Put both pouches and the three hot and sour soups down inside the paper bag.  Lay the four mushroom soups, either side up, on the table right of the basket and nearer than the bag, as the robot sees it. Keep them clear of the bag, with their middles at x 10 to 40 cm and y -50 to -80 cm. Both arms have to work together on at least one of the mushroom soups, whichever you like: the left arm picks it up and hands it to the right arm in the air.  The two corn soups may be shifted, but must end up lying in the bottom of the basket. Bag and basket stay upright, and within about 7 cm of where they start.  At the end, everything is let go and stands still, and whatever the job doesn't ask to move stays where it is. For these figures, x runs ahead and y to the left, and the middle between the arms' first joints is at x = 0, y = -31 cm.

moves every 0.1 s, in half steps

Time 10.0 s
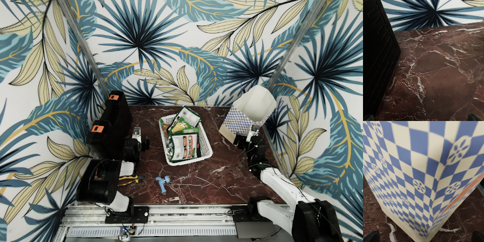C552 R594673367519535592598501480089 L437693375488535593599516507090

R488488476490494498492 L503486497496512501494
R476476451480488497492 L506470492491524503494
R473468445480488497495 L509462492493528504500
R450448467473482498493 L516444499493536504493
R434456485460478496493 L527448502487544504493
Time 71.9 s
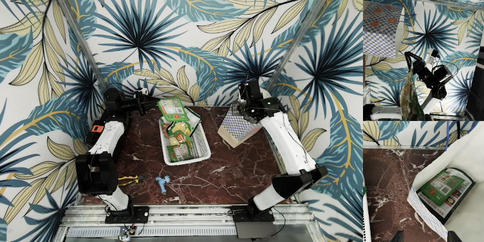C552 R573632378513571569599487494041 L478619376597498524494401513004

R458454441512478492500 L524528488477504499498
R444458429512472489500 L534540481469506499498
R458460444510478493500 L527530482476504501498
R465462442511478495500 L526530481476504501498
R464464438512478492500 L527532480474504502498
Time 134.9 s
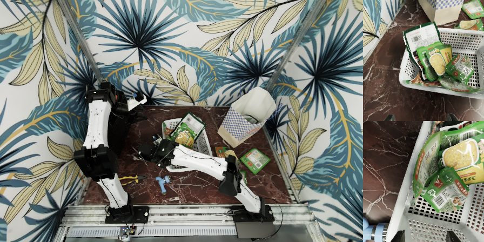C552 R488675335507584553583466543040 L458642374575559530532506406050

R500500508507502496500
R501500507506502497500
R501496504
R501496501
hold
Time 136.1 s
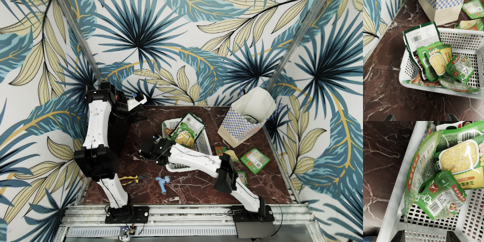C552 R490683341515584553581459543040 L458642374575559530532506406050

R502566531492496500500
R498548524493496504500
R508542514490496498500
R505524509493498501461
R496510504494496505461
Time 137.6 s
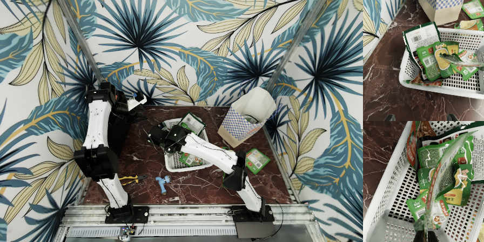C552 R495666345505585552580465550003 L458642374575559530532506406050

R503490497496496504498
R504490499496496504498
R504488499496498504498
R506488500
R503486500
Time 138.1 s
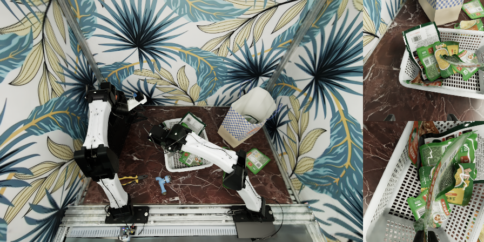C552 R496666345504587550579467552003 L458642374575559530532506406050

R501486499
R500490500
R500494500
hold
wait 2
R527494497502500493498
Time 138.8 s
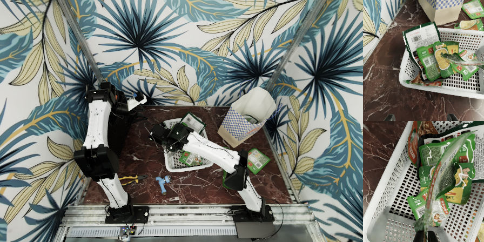C552 R496665344503587550579468552003 L458642374575559530532506406050

R557486493503500486498
R584480490503500480498
R571478496506500483498
R575480501508502482498
R579488499506502478498
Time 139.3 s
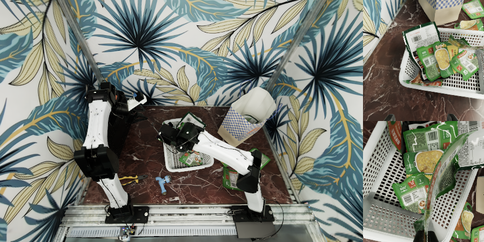C552 R508660342508586550577462552003 L458642374575559530532506406050

R591492497505502476498
R572490501506502480498
R575484501508502482498
R579486499506500480498
R595490496505502479498
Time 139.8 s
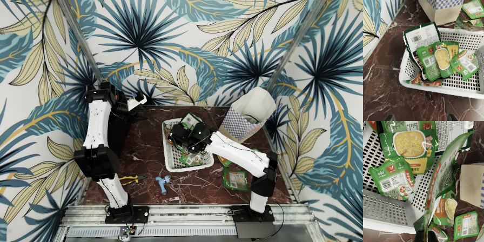C552 R523657340516585551574456551003 L458642374575559530532506406050

R576490499505502482498
R576490499506502483498
R579496497505502482498
R594502494503504480498
R572498498505504485498
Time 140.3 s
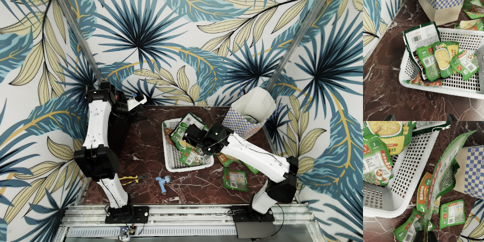C552 R539655338522583551572451549003 L458642374575559530532506406050

R574502496503506486498
R577510494502508484498
R592518490499510484498
R571512493500508486498
R568518491499510487498
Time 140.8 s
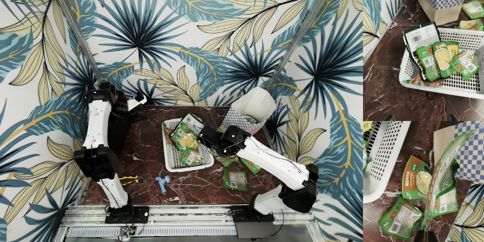C552 R553655335527583549573449545003 L458642374575559530532506406050

R568530488496512484498
R581544484492518483498
R564534489495514486498
R558538486493518487498
R560548482489522486498
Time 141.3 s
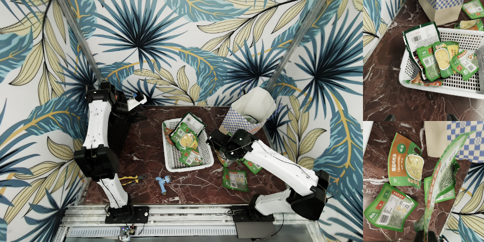C552 R566661332537583542574447540003 L458642374575559530532506406050

R570560478486528483498
R573562475484532483498
R573560472482532484498
R563554473485530487498
R566552474485532487498
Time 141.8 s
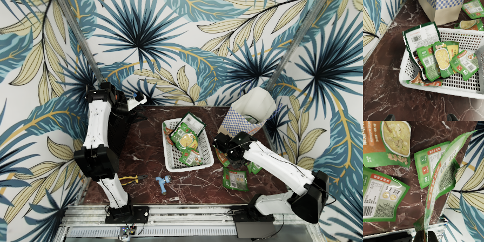C552 R580671328551582525576443531003 L458642374575559530532506406050

R570552475485532487498
R567548478486532485498
R569548476485532487498
R569548476483532485498
R566546479483530485498
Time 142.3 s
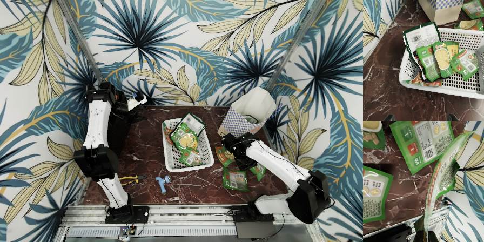C552 R594679324560580507578440518003 L458642374575559530532506406050

R567548478481530485498
R570552478479530484498
R560548479479526487498
R560554479476526487498
R560558482475528488498
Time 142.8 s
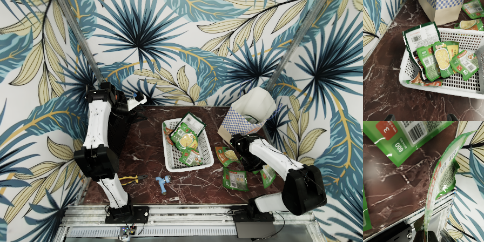C552 R606687321561578486579439505003 L458642374575559530532506406050

R551552482476524489498
R544560483475524491498
R541568486475526494498
R536578485472528494498
R526582484472528496498
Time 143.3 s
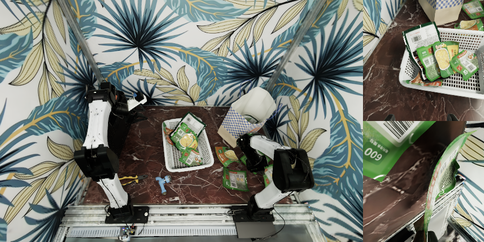C552 R614700320558573464577437497003 L458642374575559530532506406050

R509556486482518498520
R502532487489510500520
R489514488493506501533
R482508487492504500519
R466496485490504498510
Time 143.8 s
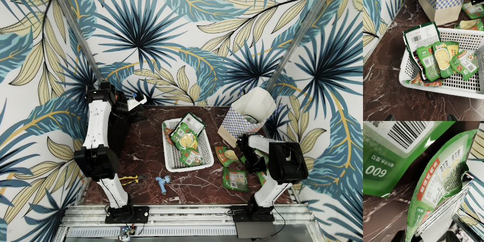C552 R614704320556572460577437494039 L458642374575559530532506406050

R458488485489504500500
R462484481486504500500
R464464474483506497500
R463446469480506497500
R471452469483506497500
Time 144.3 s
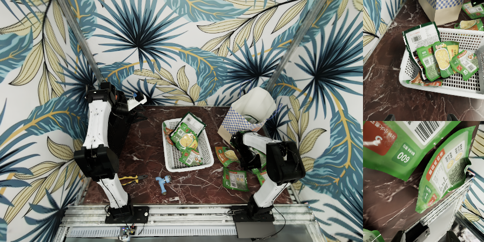C552 R606700323556574462578438494039 L458642374575559530532506406050

R485466467483506497500
R498480463482506495500
R501488469483504497500
R499490473486502497500
R499492476486502497500
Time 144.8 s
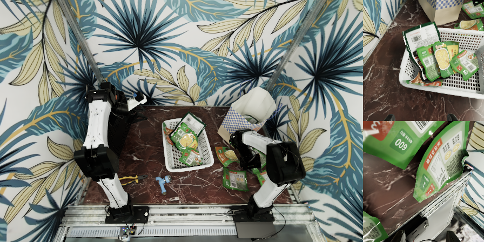C552 R605697321555572459577437494039 L458642374575559530532506406050

R499492479486502497500
R500496483490502498500
R500500489493500498500
R500502494
R500504497
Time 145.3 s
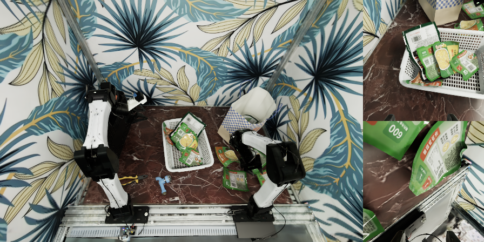C552 R605696319556570456577436496039 L458642374575559530532506406050

R501504499
R501504499
hold
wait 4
R494480503504488507500
R484460504508476514500
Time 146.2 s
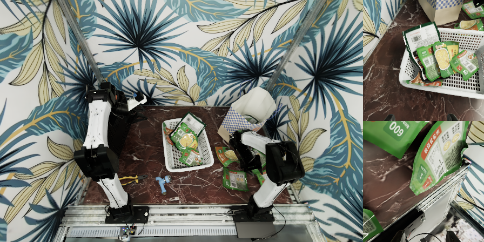C552 R605696318556570456577437498039 L458642374575559530532506406050

R467448512514464523500
R454440519513460529500
R438450531509462530505
R427458542506464533505
R440470535503474527500
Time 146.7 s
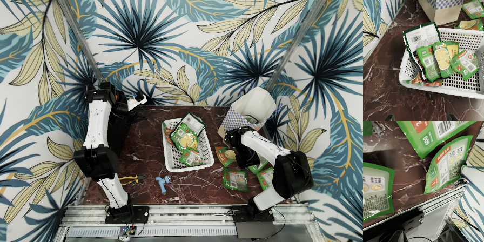C552 R595687323553581475585449513043 L458642374575559530532506406050

R435476534503476527500
R430478533502478526500
R420478540503476527500
R414482543503476527500
R414484540503478527500
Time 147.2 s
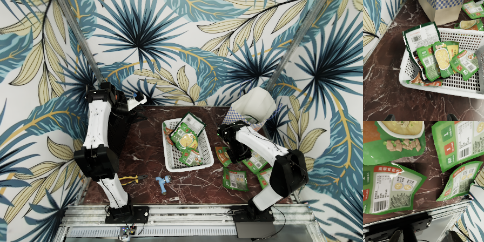C552 R581683330544589484589461525043 L458642374575559530532506406050

R411484540503478527500
R408486540503478527506
R406486540505478526506
R406486537505478526500
R406486537506478527500
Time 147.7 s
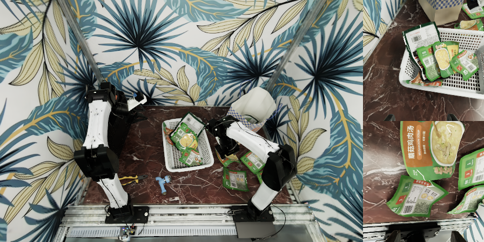C552 R565681337534594491589472537048 L458642374575559530532506406050

R403486537505478528500
R401486538506478530500
R398488538506478530500
R397490540508476531500
R396490541509476530500
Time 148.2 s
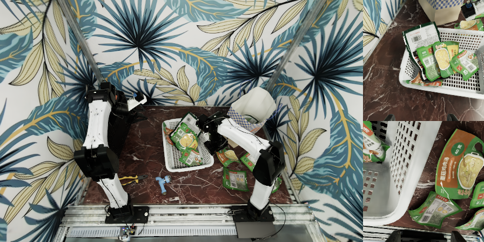C552 R549680342522597495586483548048 L458642374575559530532506406050

R396496541509474533500
R401500541509474533500
R411502537508474531500
R425500535509480527500
R438506531508480526500
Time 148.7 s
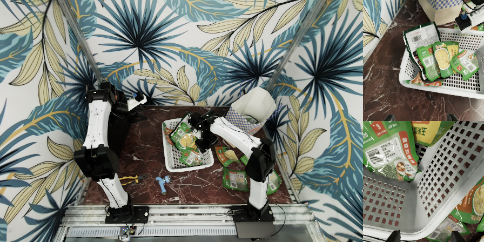C552 R536682345511599498581492559048 L458642374575559530532506406050

R448512530506482524500
R454514530508482523500
R460518527506484521500
R464518523505486517500
R467516523505488517500
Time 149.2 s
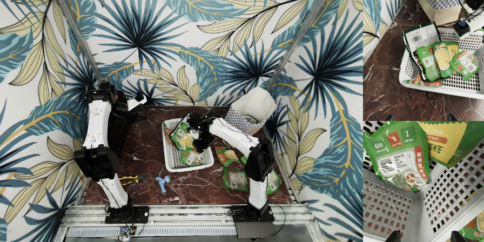C552 R532684347505600499576497565048 L458642374575559530532506406050

R468516525505488517500
R470518523505490517500
R471514522505490514500
R474508522505494514500
R477504522505496511500
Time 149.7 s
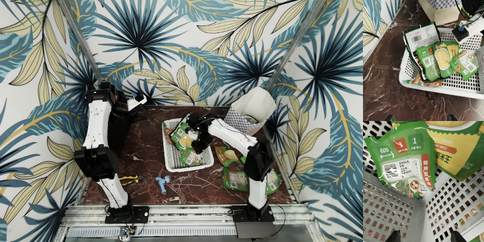C552 R530687348502600498573500569048 L458642374575559530532506406050

R480500519505496511500
R480500519505496511500
R481500518505498511500
R483498516505498509500
R490498512504500507500
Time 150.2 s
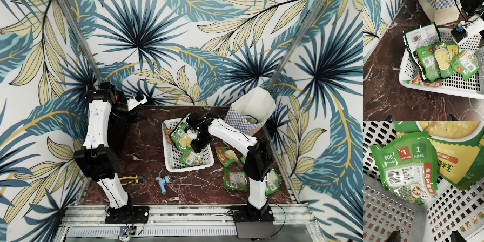C552 R528687349498600500572501570048 L458642374575559530532506406050

R494498508
R497498506
hold
hold
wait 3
R494522503503506494500
